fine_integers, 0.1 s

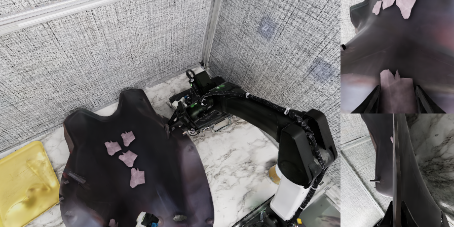R 414 -148 179, 16 87 -47, -47 -35 -81, 11. L 217 139 155, 72 13 -68, -64 -27 -72, 50. Camera 152 -2 752, 46 -27 -85, -51 -86 -1
41407,-14810,17912,-19752,5997,1375,1081,21747,13854,15504,-20024,14233,-7464,5043

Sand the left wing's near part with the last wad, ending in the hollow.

41407,-14810,17913,-19757,5982,1359,116,21387,17047,17387,-19174,15210,-8049,1108
